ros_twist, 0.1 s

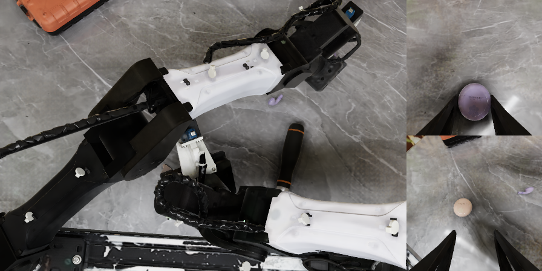R 164 45 59, 58 39 -71, 44 -89 -13, 62. L 397 -198 14, 45 -42 -78, -69 -73 0, 57. Camera -6 5 803, 29 2 -96, 6 -100 0

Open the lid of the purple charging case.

right_twist: {linear: {x: 0.000, y: 0.000, z: 0.000}, angular: {x: 0.00, y: 0.00, z: 0.00}}
right_gripper: {position: 0.062}
left_twist: {linear: {x: 0.000, y: 0.000, z: 0.000}, angular: {x: 0.02, y: 0.00, z: 0.01}}
left_gripper: {position: 0.053}
